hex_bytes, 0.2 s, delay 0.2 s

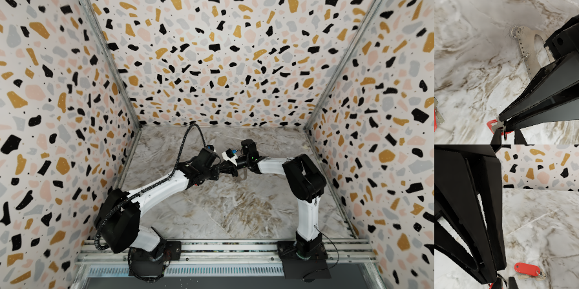R 20 740 464, -96 17 -25, -24 5 97, 6. L 4 723 449, 35 76 54, 93 -26 -25, 11. Camera 874, 2 76 64, 100 -3 0

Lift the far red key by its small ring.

800800800800800800F8F8078017F9800800800E48
